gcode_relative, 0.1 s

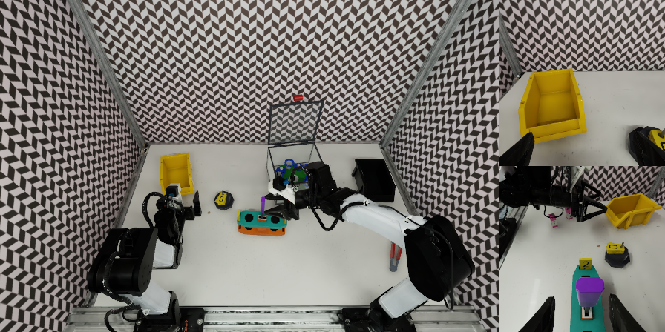R 294 7 187, 7 90 -42, 100 -8 1, 48. L 373 303 129, 99 -1 -16, -1 -100 1, 94. Camera -117 62 886, 63 1 -77, 0 -100 -1

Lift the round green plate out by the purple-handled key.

T1 G91 G1 X-0.2 Y0.3 Z-0.4 A0.0 B0.0 C0.0 S47.4
